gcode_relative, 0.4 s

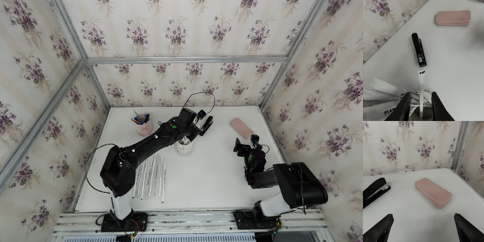R 364 -314 118, 98 -13 -17, -14 -99 -4, 84. L 397 -30 195, 57 -46 -68, -74 -65 -18, 28. Camera -126 51 877, 65 -1 -76, -2 -100 0

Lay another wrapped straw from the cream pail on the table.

T2 G91 G1 X18.9 Y-14.9 Z-21.5 A0.1 B0.1 C0.0 S25.9
